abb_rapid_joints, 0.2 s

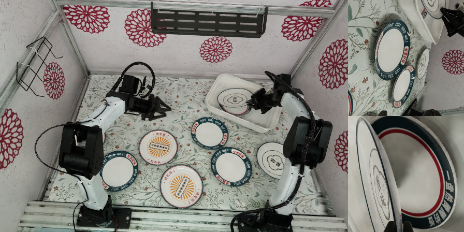R joints -9 125 101 -41 -29 48, 521 -299 92, 46 42 -78, -60 -50 -62, 6. L joints -9 106 79 -33 55 -37, 390 95 171, 14 -86 -48, 10 -48 87, 38. Camera -117 49 900, 56 1 -83, 5 -100 2
T_ROB_R: MoveAbsJ [-9.0,125.0,100.8,-41.3,-28.9,48.3], vmax, fine, tool0;
T_ROB_R: g_MoveTo 5.6;
T_ROB_L: MoveAbsJ [-9.3,106.3,79.3,-33.2,55.4,-37.0], vmax, fine, tool0;
T_ROB_L: g_MoveTo 37.9;

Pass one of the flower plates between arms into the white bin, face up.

T_ROB_R: MoveAbsJ [-7.9,127.5,103.4,-44.1,-24.3,47.8], vmax, fine, tool0;
T_ROB_R: g_MoveTo 22.4;
T_ROB_L: g_MoveTo 38.5;
